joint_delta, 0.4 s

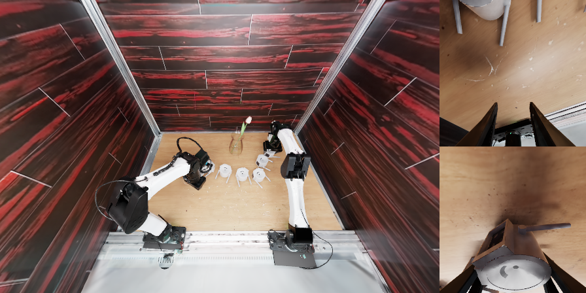R joints 0 155 150 -82 1 3, 520 -295 36, 5 -2 -100, -4 -100 1, 72. L joints -30 90 63 -64 0 -1, 228 173 93, 0 1 -100, -50 -87 -1, 51. Camera -58 26 795, 63 4 -78, 5 -100 -1

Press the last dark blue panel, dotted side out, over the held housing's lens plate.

R499493484515497498459 L500500500500500500501
